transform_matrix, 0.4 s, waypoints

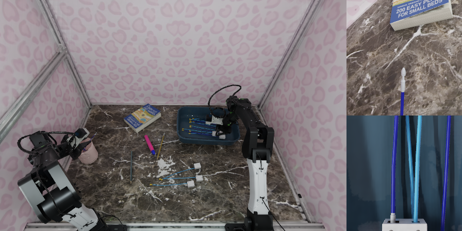R 490 -247 44, 1 35 -94, 98 -20 -7, 24. L 360 423 153, 75 -45 -48, -64 -67 -36, 25. Camera -133 39 890, 66 -3 -75, -2 -100 3
right matrix: 0.208 0.978 0.006 0.490 0.915 -0.197 0.353 -0.247 0.346 -0.068 -0.936 0.044; gripper: 0.024
left matrix: 0.161 -0.644 0.748 0.360 -0.585 -0.673 -0.453 0.423 0.795 -0.365 -0.485 0.153; gripper: 0.025

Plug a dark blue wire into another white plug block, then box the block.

right matrix: 0.225 0.974 -0.017 0.486 0.919 -0.207 0.335 -0.247 0.323 -0.091 -0.942 0.035; gripper: 0.014
left matrix: 0.158 -0.650 0.743 0.361 -0.566 -0.676 -0.471 0.422 0.809 -0.346 -0.475 0.151; gripper: 0.026
